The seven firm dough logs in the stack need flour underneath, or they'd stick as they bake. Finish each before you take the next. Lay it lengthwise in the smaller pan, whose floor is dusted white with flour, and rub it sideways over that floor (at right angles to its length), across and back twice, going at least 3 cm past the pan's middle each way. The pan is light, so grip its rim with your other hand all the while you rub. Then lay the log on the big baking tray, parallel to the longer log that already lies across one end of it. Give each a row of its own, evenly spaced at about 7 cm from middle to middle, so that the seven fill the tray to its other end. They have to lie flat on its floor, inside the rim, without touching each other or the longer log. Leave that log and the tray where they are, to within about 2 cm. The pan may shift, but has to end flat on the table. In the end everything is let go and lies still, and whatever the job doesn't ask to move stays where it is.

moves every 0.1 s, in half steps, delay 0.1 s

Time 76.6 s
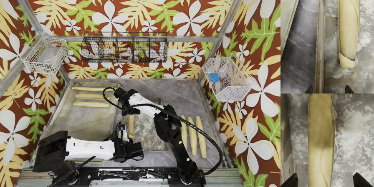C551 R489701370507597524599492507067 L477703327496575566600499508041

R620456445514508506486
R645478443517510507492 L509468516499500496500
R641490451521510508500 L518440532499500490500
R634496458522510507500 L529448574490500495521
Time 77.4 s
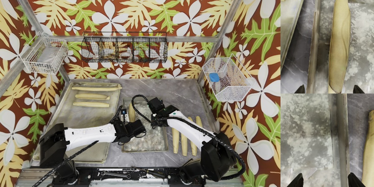C551 R532693349504593537600498494054 L481693347495578562599496513061

R627500456518504502500 L541500617473516503500
R601504466513500502500 L531504591474514504500
R575508473508496500500 L521512565477514504500
R533512486501490499500 L514522525481512506500
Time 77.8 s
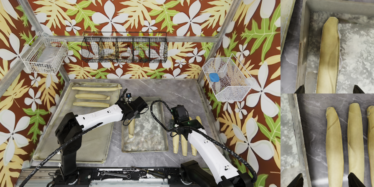C551 R554690342506588547599501485054 L486690367496584555599497511061

R507518493497488500500 L510526502486510505500
R495518497496490501500 L509524492490506504500
R495518497496494501500 L510520496493504501500
R495518497 L511520501494504500500
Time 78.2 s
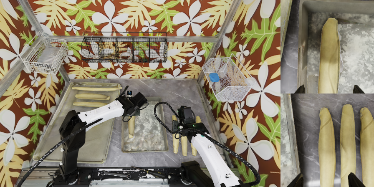C551 R558690341505588548599501487054 L486691369496586550600500508061

R496518498 L513518502
R497516500 L510514502
R499510501 L508508503
R498502504 L507500505
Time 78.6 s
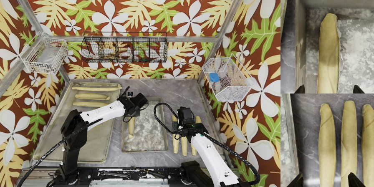C551 R557692340505589546599500489054 L486693369496588548600501507061

L504498504
L503498503
hold
hold
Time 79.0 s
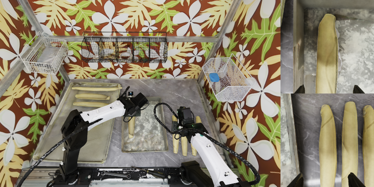C551 R557692341505588547599501489054 L487693369497588548600500506061

hold
hold
hold
L503524503487500501500
L508546506475504499500
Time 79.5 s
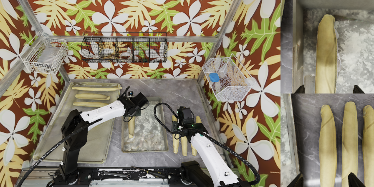C551 R557692341505588547599501489054 L487693369498588548600499506061

L508578503459506499500
L497600497449508500500
L481610479453506505500
L475610463461506508500
